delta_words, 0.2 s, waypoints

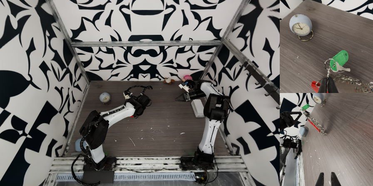R 288 734 527, -92 39 -2, 31 76 57, 12. L -86 723 479, -44 60 67, 85 5 52, 1. Camera 885, 0 78 62, 100 -1 0

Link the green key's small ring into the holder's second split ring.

R right 0 tipaway 0 close 1 L left 4 up 9 away 4 tipaway 3 ccw 1 tipright 1 close 1
